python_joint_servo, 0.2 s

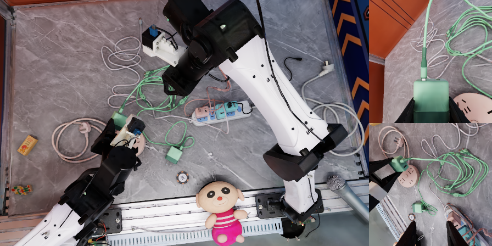R joints 35 128 142 -92 -23 -12, 334 12 230, -5 43 -90, 75 -58 -32, 39. L joints -46 62 24 -4 -39 16, 269 178 119, 86 3 -51, -34 -72 -61, 39. Camera 139 5 768, 18 -2 -98, -9 -100 0
right.servo_j([0.606, 2.241, 2.486, -1.604, -0.407, -0.201])
right.gripper.move(0.039)
left.servo_j([-0.800, 1.080, 0.427, -0.076, -0.687, 0.275])
left.gripper.move(0.039)

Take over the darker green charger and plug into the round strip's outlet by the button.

right.servo_j([0.579, 2.347, 2.576, -1.601, -0.584, 0.004])
right.gripper.move(0.038)
left.servo_j([-0.757, 1.236, 0.397, 0.410, -0.704, 0.625])
left.gripper.move(0.000)
